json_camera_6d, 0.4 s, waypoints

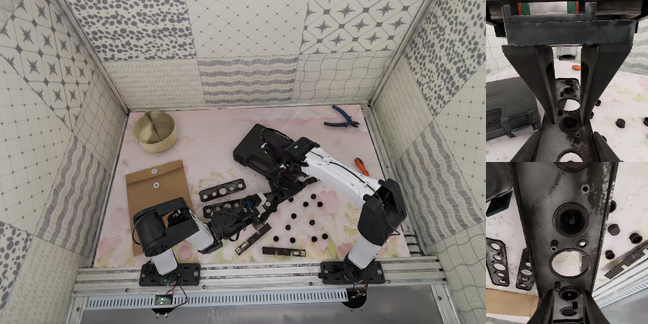R 119 112 904, -16 60 78, 57 70 -42, 28. L 88 135 907, 82 -46 34, 56 72 -40, 49. Camera 977, -2 -51 -86
{"right": {"position": [0.119, 0.112, 0.904], "rotation": [0.805, -0.380, 0.456, 0.571, 0.705, -0.421], "gripper": 0.028}, "left": {"position": [0.088, 0.135, 0.907], "rotation": [0.066, -0.519, -0.852, 0.565, 0.724, -0.397], "gripper": 0.049}}

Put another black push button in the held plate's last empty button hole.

{"right": {"position": [0.142, 0.103, 0.858], "rotation": [0.779, -0.392, 0.490, 0.590, 0.724, -0.359], "gripper": 0.028}, "left": {"position": [0.088, 0.135, 0.907], "rotation": [0.066, -0.519, -0.852, 0.565, 0.724, -0.397], "gripper": 0.025}}
